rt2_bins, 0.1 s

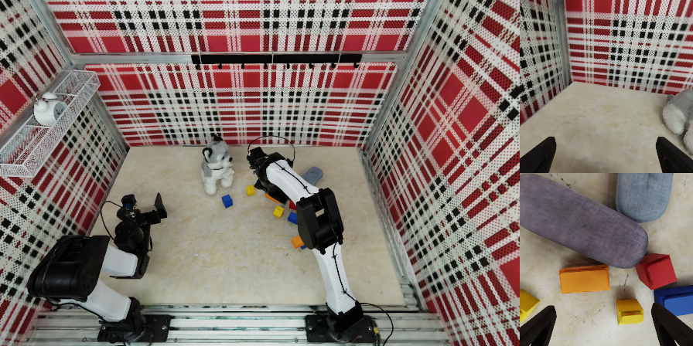R 442 -132 75, 27 -23 -94, -60 -80 2, 87. L 370 333 141, 98 18 -3, 18 -98 6, 95. Camera -119 -73 887, 63 1 -78, 0 -100 -1

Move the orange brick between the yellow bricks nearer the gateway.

0 130 129 127 128 128 129 16 128 128 128 128 128 128 0
